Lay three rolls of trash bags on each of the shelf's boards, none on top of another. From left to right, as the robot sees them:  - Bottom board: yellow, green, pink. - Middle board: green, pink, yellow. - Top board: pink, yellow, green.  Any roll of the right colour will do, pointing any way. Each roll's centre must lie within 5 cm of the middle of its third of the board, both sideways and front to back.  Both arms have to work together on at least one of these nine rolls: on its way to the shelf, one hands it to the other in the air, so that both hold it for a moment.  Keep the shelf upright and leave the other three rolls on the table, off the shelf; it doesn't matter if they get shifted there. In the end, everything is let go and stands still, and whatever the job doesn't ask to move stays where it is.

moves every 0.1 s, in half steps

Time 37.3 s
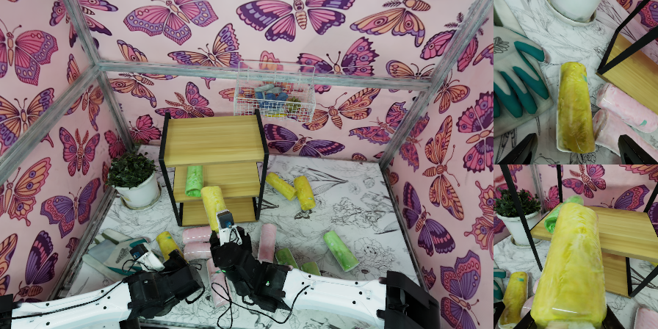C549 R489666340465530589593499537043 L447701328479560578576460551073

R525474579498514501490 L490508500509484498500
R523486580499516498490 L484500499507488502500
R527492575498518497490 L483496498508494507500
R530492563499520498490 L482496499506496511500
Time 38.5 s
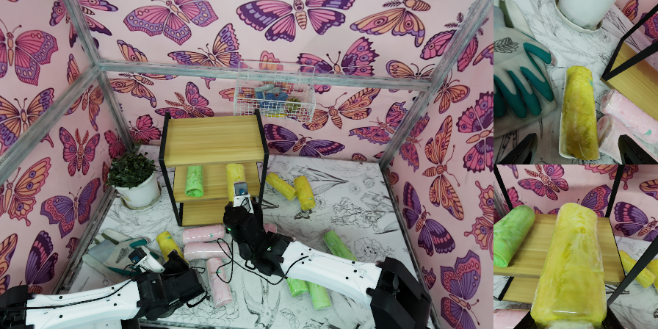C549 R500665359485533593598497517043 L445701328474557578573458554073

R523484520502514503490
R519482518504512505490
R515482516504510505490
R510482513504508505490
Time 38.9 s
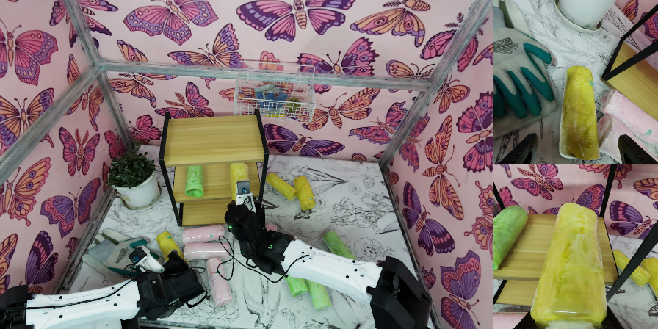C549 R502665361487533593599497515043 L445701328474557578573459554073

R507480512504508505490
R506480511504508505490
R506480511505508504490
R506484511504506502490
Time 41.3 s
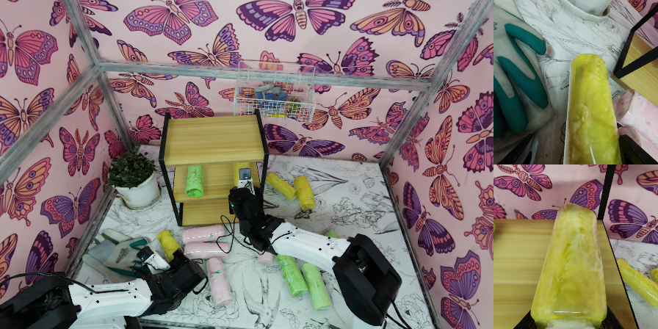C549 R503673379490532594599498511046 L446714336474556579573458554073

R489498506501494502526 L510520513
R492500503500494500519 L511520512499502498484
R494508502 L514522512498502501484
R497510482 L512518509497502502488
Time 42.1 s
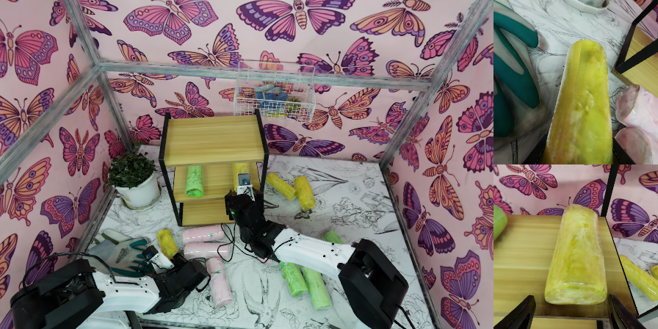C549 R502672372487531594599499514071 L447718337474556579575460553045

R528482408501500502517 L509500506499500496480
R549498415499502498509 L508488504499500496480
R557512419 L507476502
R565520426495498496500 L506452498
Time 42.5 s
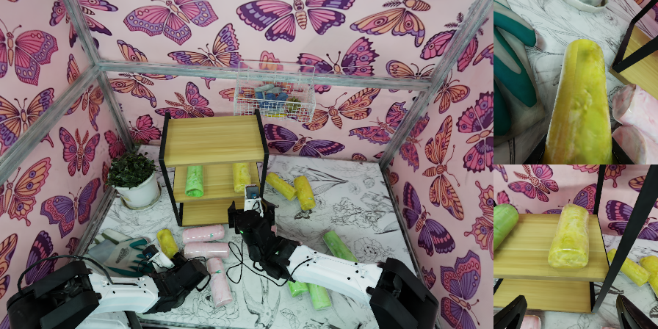C549 R508669360486529595599500514084 L448716337476557578575459553044

R570524430493496498500 L502434493
R575530440492492496500 L484428489506498501490
R577536449489488496500 L464430485508498504490
R577542456488486494500 L453430481510498510490
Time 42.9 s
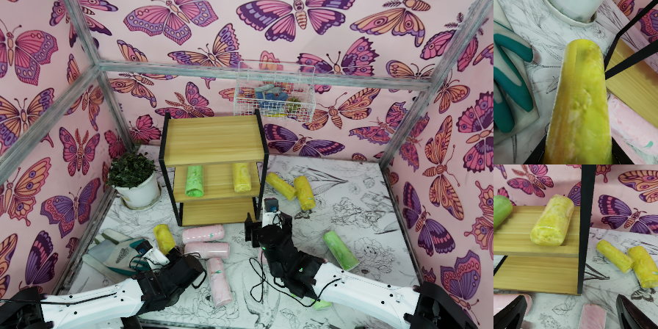C549 R520670352484530594599501516084 L447705336479555581573453551043

R581548464487484492500 L451424482512498513490
R576552465487482492500 L461418485513500520490
R572556466486478491500 L470408487514502522490
R569558465486478491500 L486400488514506522490
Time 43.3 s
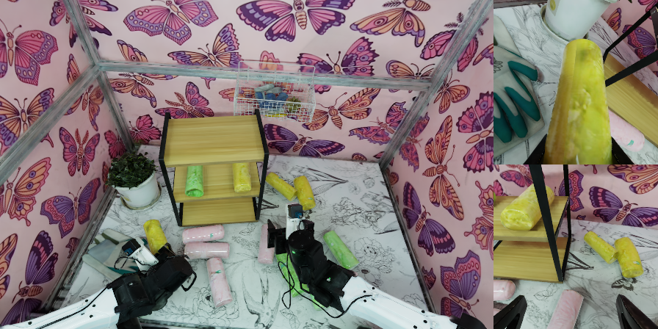C549 R535674349481533592598502519084 L443694334480550584575452546043

R566560465486476491500 L492400489514506522490
R563562465486476491500 L499400488514506522490
R561564464486474491500 L503400490516506521490
R559566463486472491500 L507400492514506519490
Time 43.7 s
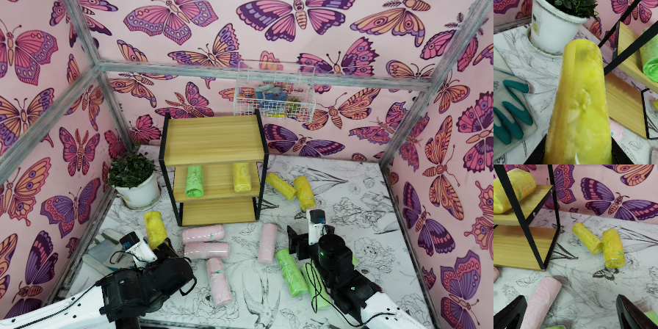C549 R549679346478535591597501522084 L446680332484545588582456537043

R555568461484472492500 L509402496516504518490
R550568457484470492500 L512402496516504518490
R545568456484470492500 L516402498516504518490
R543570455484470495500 L517402500516504518490
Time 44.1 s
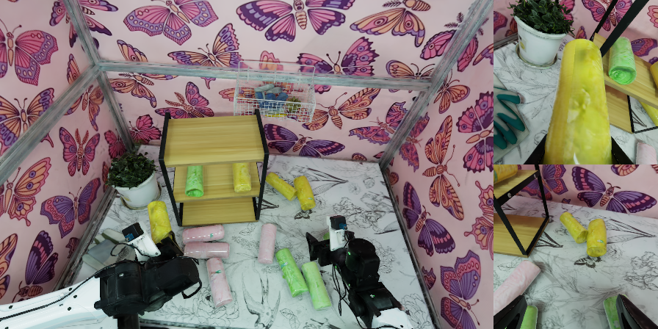C549 R564684344477539589597500525084 L451667331487541590587461530043

R541572451485470496500 L518400501516504515490
R537570449486468498500 L521402502516504515490
R533566447487468500500 L522402503516504515490
R530560447488468501500 L524402505515504516490
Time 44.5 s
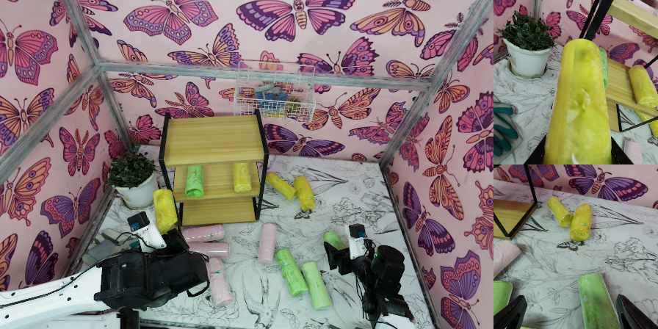C549 R578690340476542588596498527084 L457654331489537592590465525042

R527558447492468503500 L524402505515504516490
R525560446494468505500 L525402506514506519490
R523558448495468506500 L528406507513506520490
R512546453499470508500 L527406512511506522490
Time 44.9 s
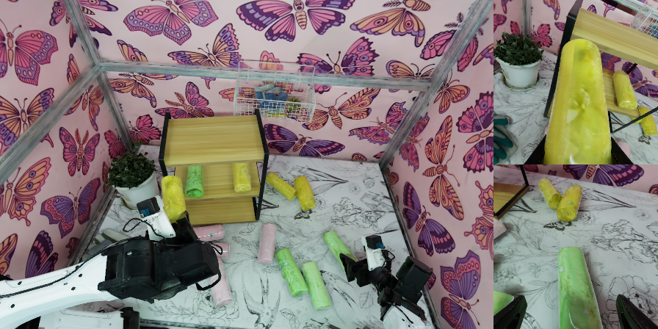C549 R589697335474546585595499530084 L463643332491535593593470520042

R507530462505472506500 L529406515510504523490
R497512472509474506500 L530410523507504522490
R490502477511478504500 L532414529505502524490
R480498483509482506500 L530424540501502524490
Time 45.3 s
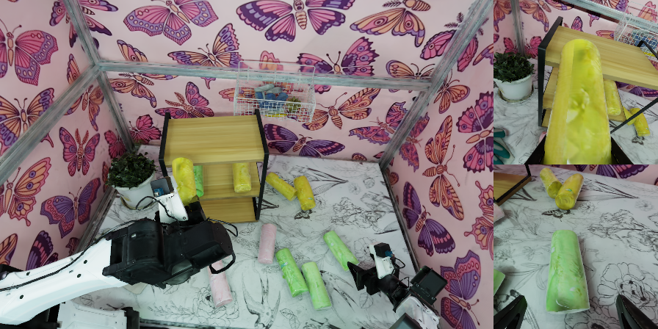C549 R595702331469546583593499536084 L471628335492533594596477516042

R472498486506484508500 L532432549495502524490
R469498489503488510500 L535448559490504523490
R472498489502490513500 L537458565487506520490
R473498491501492514500 L539472571483508518490
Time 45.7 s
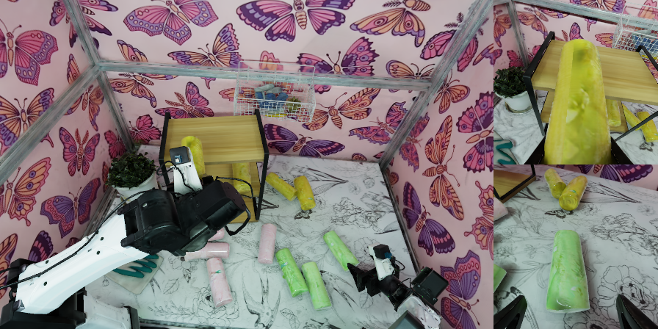C549 R595702330467545583592497539084 L476620345487537592598489518042

R473498491501492514500 L541478574484510515490
R478500491500494513500 L543484573484512512490
R484502492500496510500 L539488565487512510490
R489502496499498506500 L533490553489512506490
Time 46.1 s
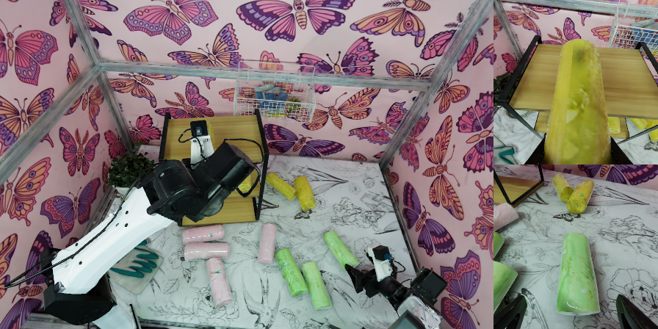C549 R592701329462543582591501541084 L481619357487545589599497516042

R495502496 L525492543491510504490
R498502497 L519492536492508503490
R499502498 L516494531495506504490
L512496526497506502490
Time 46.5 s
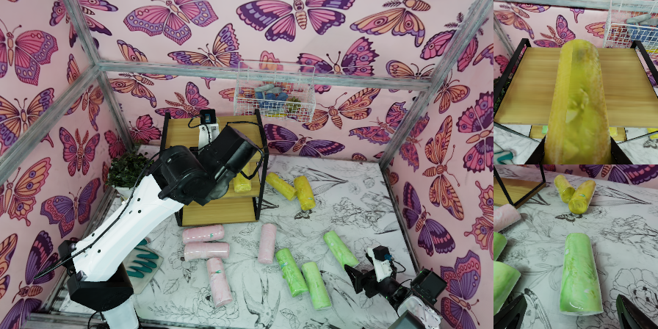C549 R592701329461543582591502542084 L484618363489548587599500512042

L511496522
L508492521500504500490
L510490523
L510492523500502500490
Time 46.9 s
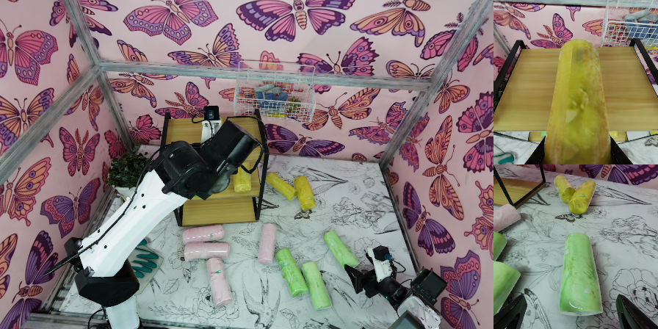C549 R592701329461543582591502542084 L485619365490550586599502510042

L510494520
L508494514
L503494508
L502492506
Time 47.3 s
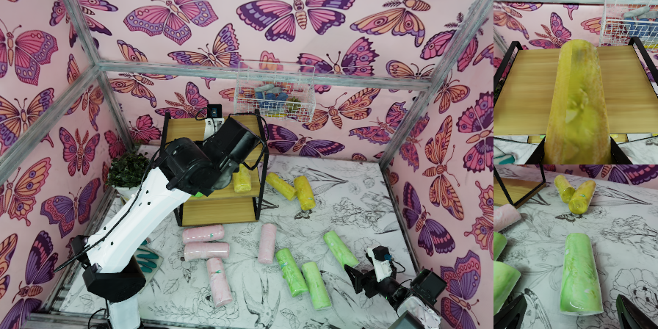C549 R591701329461543582591502542084 L486619366490551586600503509042

L500490507
L500490507
L502490506
L504494505
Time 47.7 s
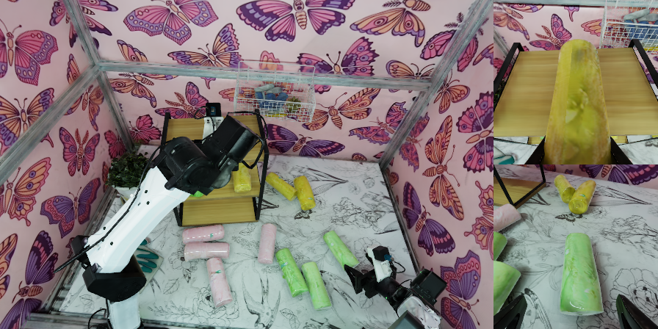C549 R591701329461543582591502542084 L485618367490550586600503510042

L504496505
L504498505
L502498503
hold
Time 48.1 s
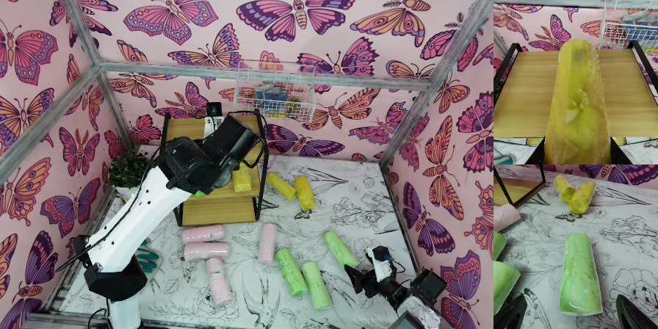C549 R592701329462543582591502542084 L486618367491550586600502510042

hold
hold
hold
R501508504 L495512524502498499490
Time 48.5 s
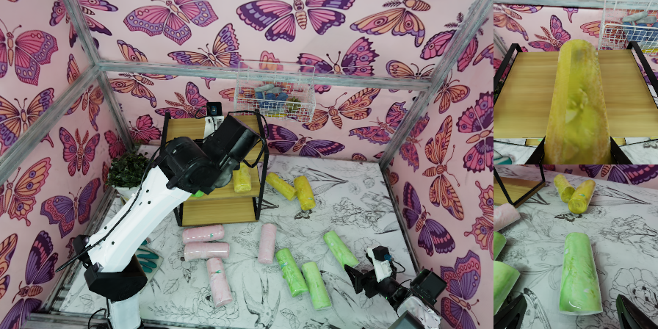C549 R592702329462543582591501541084 L486618368491550586600501510042

R500516507 L493526550504496499490
R501532514499498498500 L488538567506496501490
R500544520 L488528567508498497490
R498550524499496496500 L493506553511502492490
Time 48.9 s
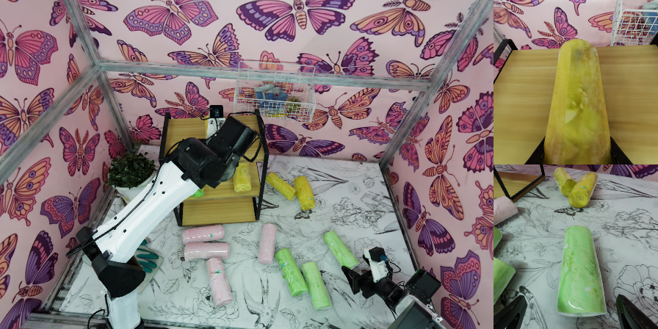C549 R591707330461544581590503543084 L484628379484550585599507515042

R501550527502498493500 L495490544513504488490
R505542529505500494500 L499486528512504489490
R505536529507502492500 L500484520508506491490
R509524528508502491500 L500482507507506492529
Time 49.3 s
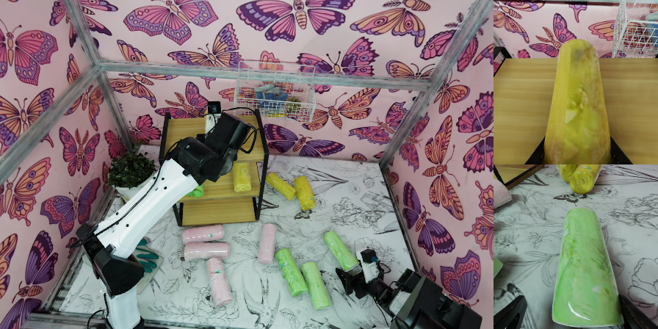C549 R589716332459546579590504544084 L483629385485548587599504515042

R508518527508502491500 L501486502504504495529
R510508523508502494460 L501492494502504496521
R506506515506502495460 L498494491
R506500511505502496460 L500490483
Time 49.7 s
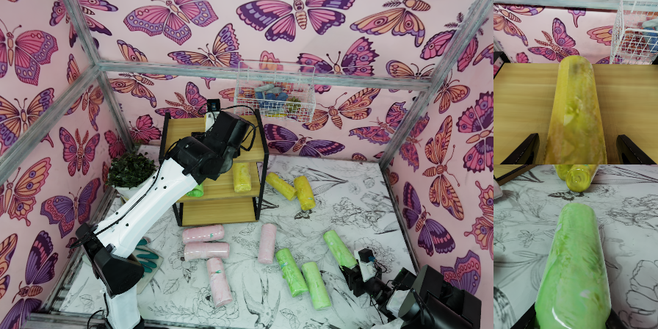C549 R590718334462545581590500543044 L483628386486546588599502515069

R502500509502500499478 L499488473
R500500507500500500484 L502478453
R499500506501500502484 L503468438
R499494506501500502484 L501460422497506500500
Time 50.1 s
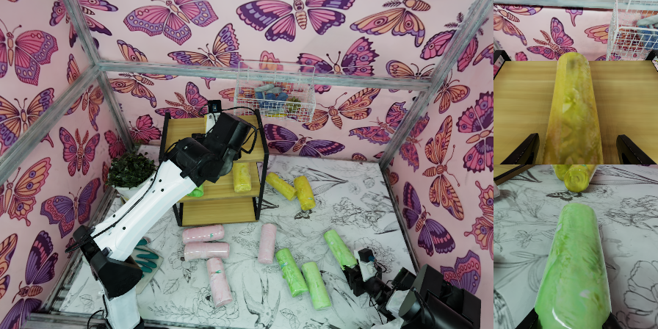C549 R590718335463545581591499542041 L485626382488546588599502512069

R500488503 L495454414500506500500
R500472500 L481470412498512504500
R502456499 L476482412498518507500
R500440500 L473510418496526511500
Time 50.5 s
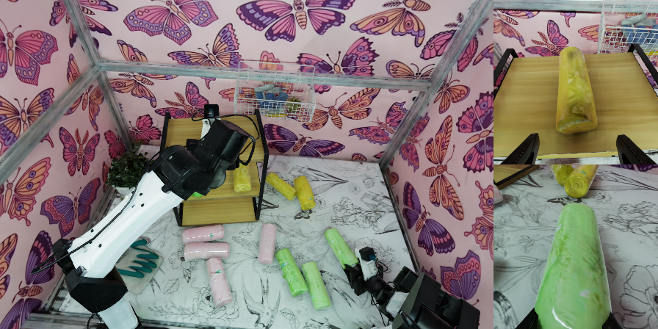C549 R590714335463544582591498542041 L483621370494546589600503505069

R497434500 L482526426495534514500
R487432500498498507490 L493542438497542512500
R478432501494500509490 L503544445500548510500
R468432507494500512490 L507550452502552509500
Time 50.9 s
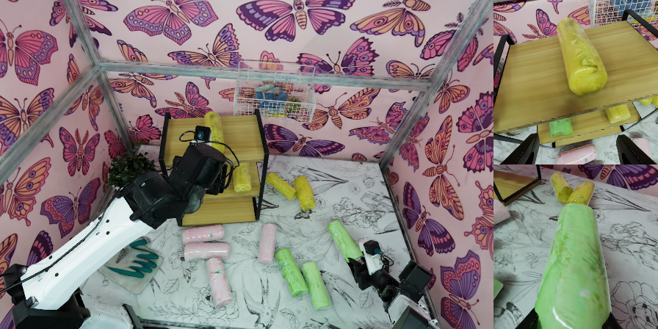C549 R589703336464542583590494542041 L478629359506549587599511487069

R464428512496502511490 L507552460503554508500
R465426517496506511490 L507556467505556506500
R468424521497508510490 L507558472505556506500
R470422523500510510490 L511560474508558507500
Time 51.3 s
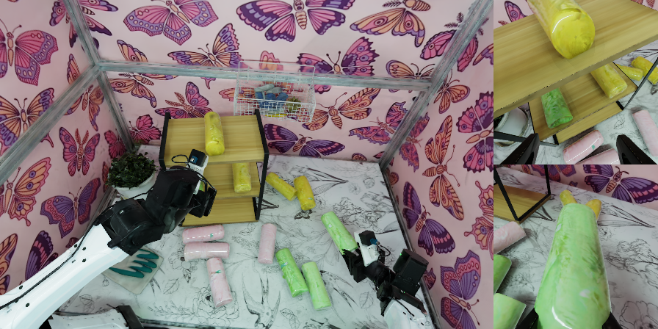C549 R583693337462541583590496544041 L475639354521550584593515467069

R474420525502512509490 L513560475509560506500
R472418526503512508490 L515562474509562506500
R473414528505514506490 L515560474511562504500
R473412528505514506490 L517560472511564502500
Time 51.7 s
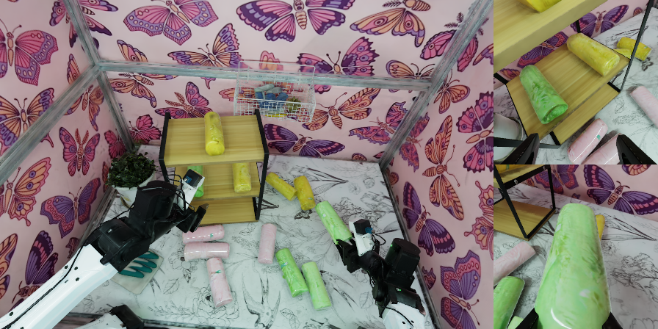C549 R575682341462539584591498542041 L471653351539551577581521445069

R475410529508516507490 L518562471511564502500
R475408529509516506490 L519560468512564503500
R476406528511516504490 L519558466514564502500
R476402528511518504490 L518558464514564502500
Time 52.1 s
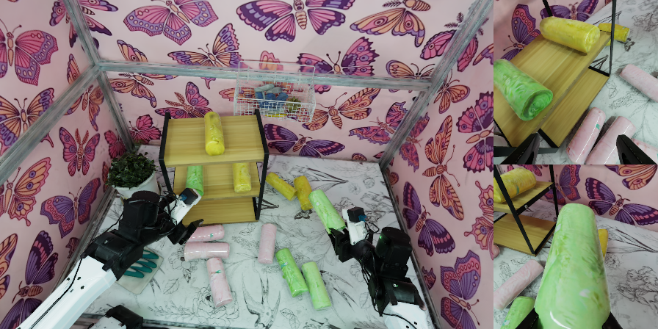C549 R569673344462538585591500541041 L469665349552552568568524430069

R477400530514518505490 L515560461514564502500
R476400528514518505490 L515560461516564501500
R477404530514520505490 L513562458514564499500
R477402530515520506490 L513564458516562498500
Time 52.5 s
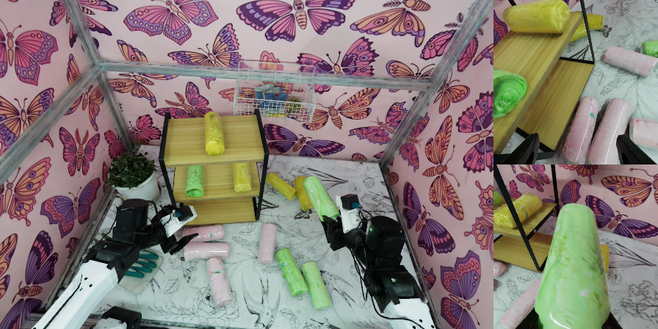C549 R561660347465534587593499537041 L466678345566551555547529417069

R477400530515520506490 L512566456515562496500
R476398528515520506490 L511566454515560496500
R475394527516518508490 L509564453516558495500
R475396527516518508490 L509560453517556492500
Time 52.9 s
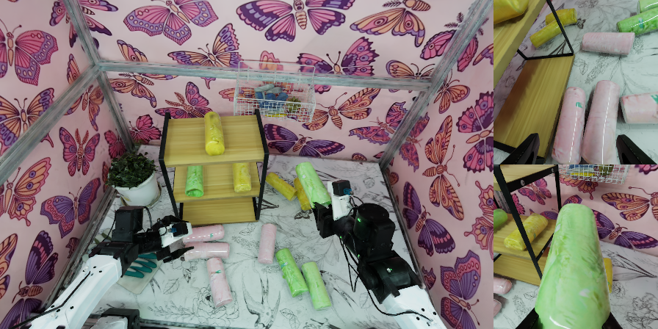C549 R554650350467531589594499535041 L464689342574551543529533410069

R475398527516520508490 L509556453516552491500
R471400525515518506490 L509546456514546489500
R471398522513518508490 L511538454513540488500
R471400522513518508490 L513528458509532488500
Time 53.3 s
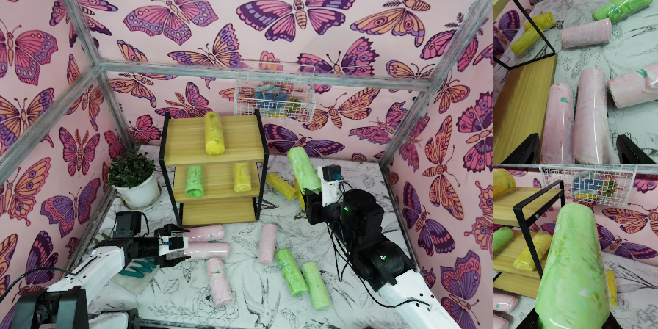C549 R546638354470527592595499531041 L462699339581549531510541409069

R468402521512516509490 L514520459503526488500
R462408519510514507490 L513508465499520488500
R459414519509514506490 L513502468496514488500
R452422516506514505490 L513498470493510488500
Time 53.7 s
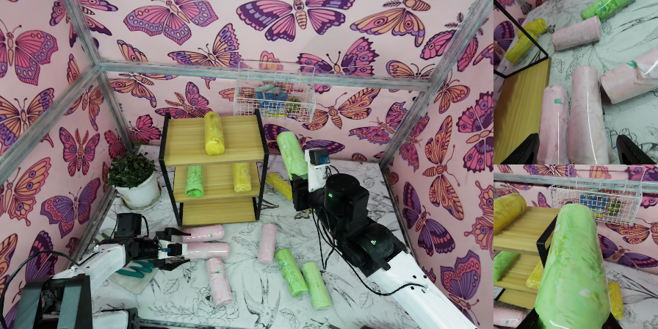C549 R536628357472525593596500529041 L462701338583548528503546411069

R449428516506514505490 L512496473490508487500
R446436515504512505490 L512496473488506487500
R445444514504512505490 L512496473488504487500
R442450513502512503490 L510498477489504488500
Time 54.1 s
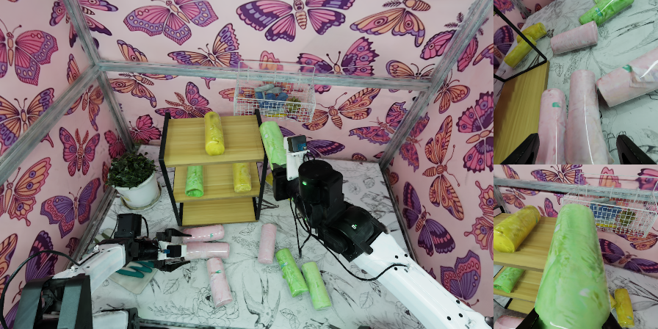C549 R524622359473526593596499528041 L463701337585546526502545411069

R440454513502512503490 L508500484491502492500
R437458513500512503490 L506500491494502495500
R437462513498512504490 L504500495
R440468513497512502490
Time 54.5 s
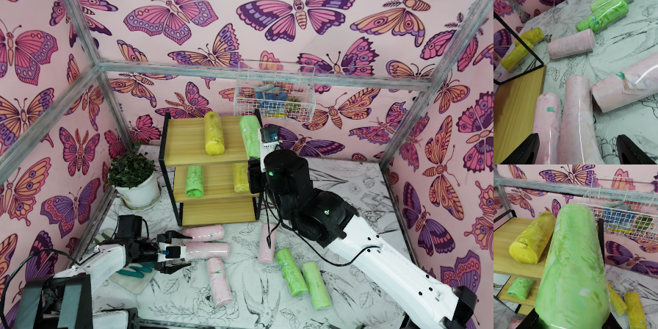C549 R512619360474528592596499528041 L464700335587544523503543410069

R447476513494512502490
R464480509496512501490
R474488509493516500490
R482494509492516499490
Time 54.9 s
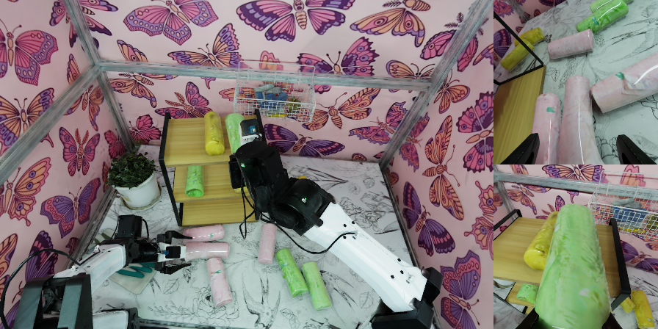C549 R502618362477534591597499525041 L464700335587544523503542409069

R484494509492516499490
R499502508489518498490
R512506509489518498490
R520506507489520498490
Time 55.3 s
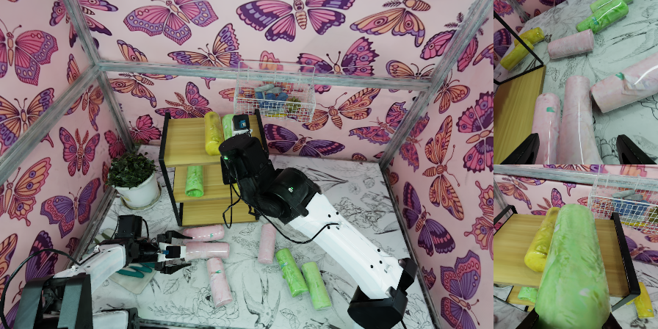C549 R499619364482540590598499520041 L464700335587544523503542409069

R525506506492518499490
R528504507493518498490
R529504508496516498490
R524498509499514498490
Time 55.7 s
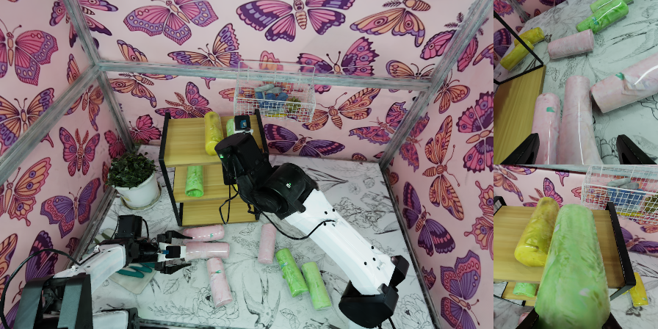C549 R501621363487545588599498516041 L464700335587544523503542409069

R520494510501512502490
R518488511504510502490
R516486511505510504490
R513484510507510502490
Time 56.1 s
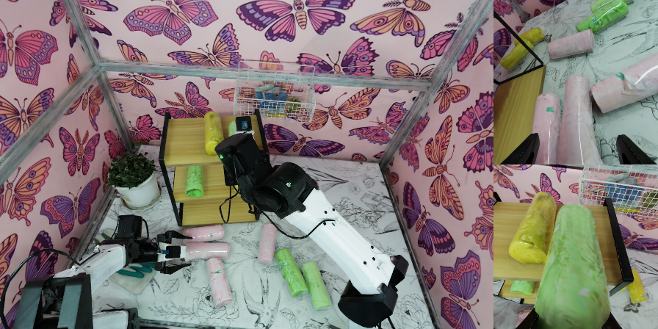C549 R502622363488547588599498515041 L464700335587544523503542409069

R513484510507508502490
R513484510507508502490
R510484510504508502490
R506486508504506502490
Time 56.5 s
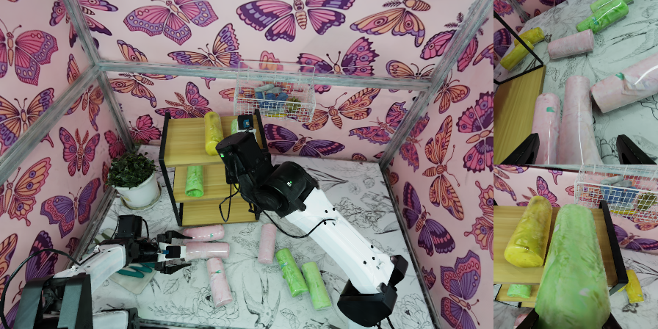C549 R503621364490545589599498512041 L464700335587544523503542409069

R504490505
R503504500
R500506500
R499506498
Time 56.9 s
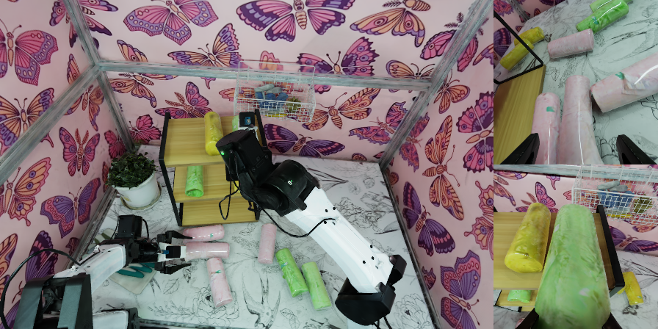C549 R503620365491544589599499511041 L464701335587544523503542409069

R499506498
R499506498
R499506498
R500506500
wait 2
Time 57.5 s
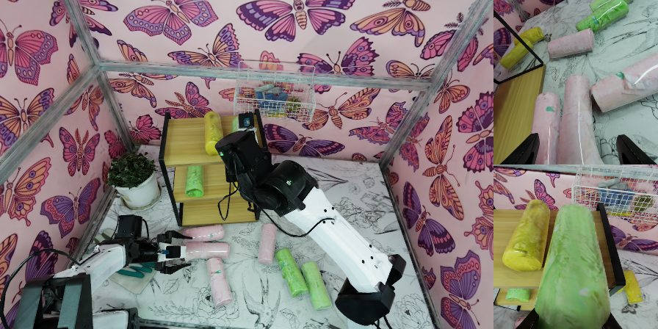C549 R503621365491545589599498511040 L464701335587544523503542409069

hold
hold
R500506513 L503512500
R499516528 L504522502
R496526548 L508538504500502500500
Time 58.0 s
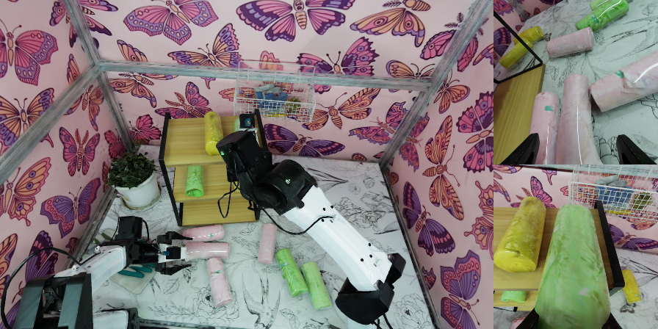C549 R505623367493546589600497509040 L464702335587544523503542409069

R488530564504496505490 L514550509
R480532570505494506490 L516550515
R471534572505492506490 L517544522
R468528564505492506490 L515536529507498500500
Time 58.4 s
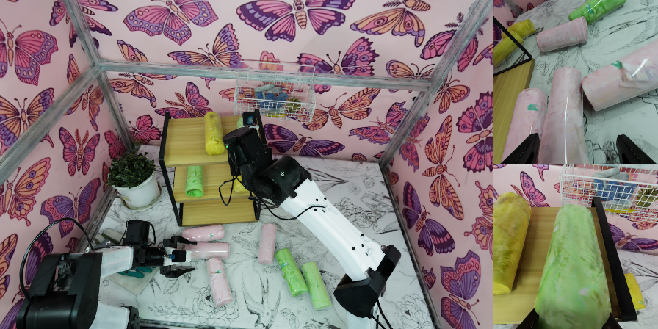C549 R506630377494546588600497508040 L467710335587545521502540408069

R468518554506492505490 L515532529507498500500
R473508538505492504490 L513528528507498500500
R477504525502492503490 L512524526507498500500
R479502516501492502527 L509522518
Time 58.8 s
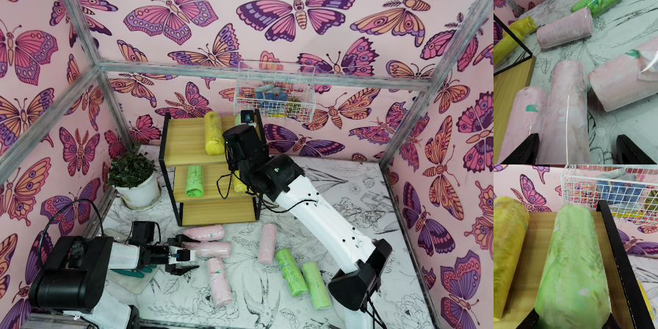C549 R504631382493545589600499508044 L469714339587544522502543410069

R482500509501492502527 L507522512
R484500505501494502519 L505522514498498501486
R486498505501494502500 L503522518498500501486
R489490488 L502518516496500501488
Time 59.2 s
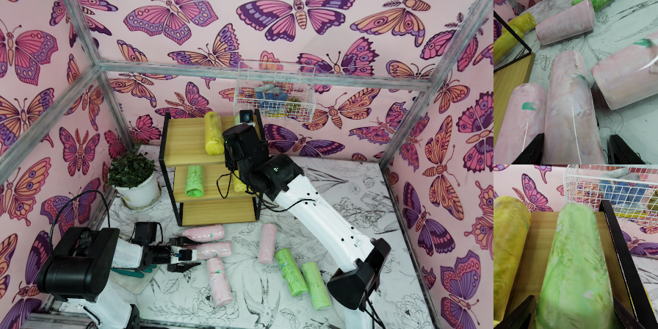C549 R503632383492545589600499510066 L469717340587544523502542409055

R491482472 L500508517
R497466450 L501502514501500502470
R503450430 L501502512501500502472
R508436414503498500519 L502502509500500500481
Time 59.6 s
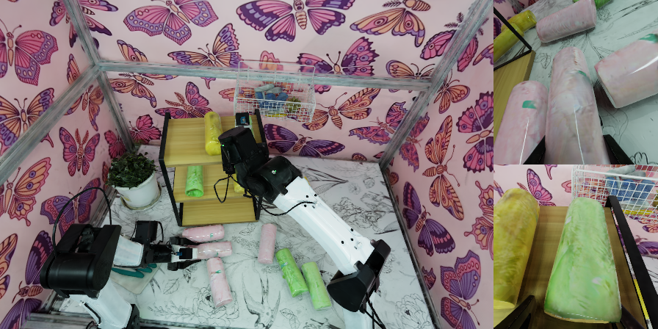C549 R502632380491546588599497512066 L469717341587544523502542409043

R516420408507500500519 L502502509500500500482
R520432404507502500510 L499490506500500500482
R521452402506504498500 L498476504
R514492406503504498500 L495454496
